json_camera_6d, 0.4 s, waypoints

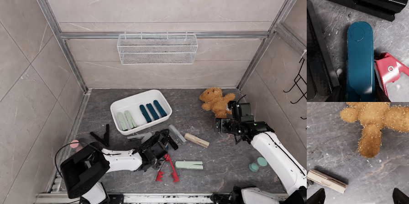R 360 116 806, 5 7 100, 100 7 -6, 91. L 22 304 861, 27 28 92, 81 45 -37, 42. Camera 879, -1 -64 -77
{"right": {"position": [0.360, 0.116, 0.806], "rotation": [0.072, -0.995, 0.064, 0.996, 0.068, -0.059], "gripper": 0.091}, "left": {"position": [0.022, 0.304, 0.861], "rotation": [0.514, -0.851, 0.106, 0.815, 0.447, -0.370], "gripper": 0.042}}

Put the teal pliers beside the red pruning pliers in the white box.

{"right": {"position": [0.424, 0.165, 0.786], "rotation": [0.075, -0.981, 0.180, 0.996, 0.066, -0.059], "gripper": 0.091}, "left": {"position": [0.023, 0.305, 0.861], "rotation": [0.516, -0.850, 0.107, 0.812, 0.446, -0.376], "gripper": 0.043}}
